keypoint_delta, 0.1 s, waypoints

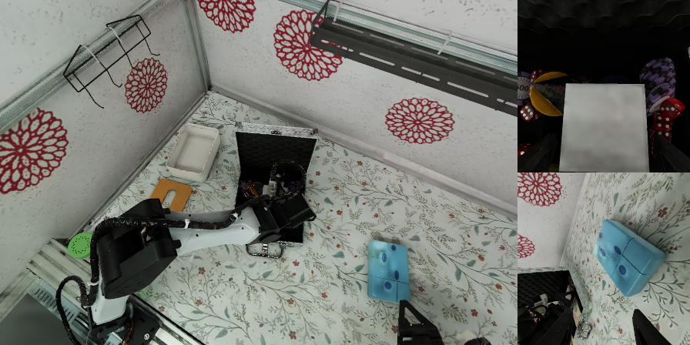R 305 648 15, 7 49 87, 21 84 -49, 55. L 38 725 298, 8 77 63, 99 1 -14, 92. Camera 764, -1 87 49, 100 1 0

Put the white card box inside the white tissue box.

R500500500499497503501504498 L499499501503500500494500500
